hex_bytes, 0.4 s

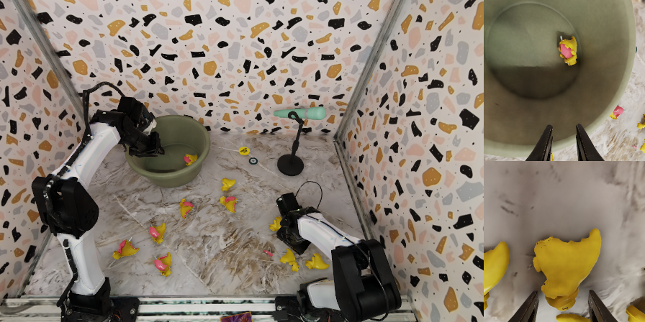R 208 860 364, 16 98 15, 74 -1 -68, 49. L -273 678 610, 31 89 34, 95 -33 -1, 23. Camera 876, 2 76 65, 100 -3 0

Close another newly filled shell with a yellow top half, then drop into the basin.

7FD7FA80880080080076429E6906A181751E9A6C19
